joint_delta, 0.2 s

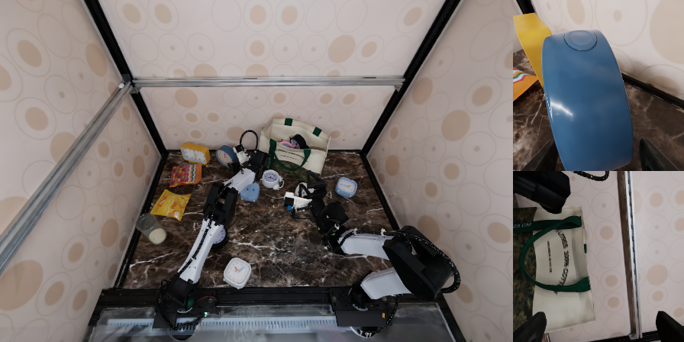R joints 34 83 24 67 19 -88, 362 -132 236, 96 24 12, -9 -11 99, 93. L joints -26 159 133 -21 -62 -37, 618 164 60, 68 65 -34, 66 -74 -10, 67. Camera -123 68 882, 64 -2 -77, -1 -100 1

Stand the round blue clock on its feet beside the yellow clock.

R500500500500500500501 L500493498518490504501
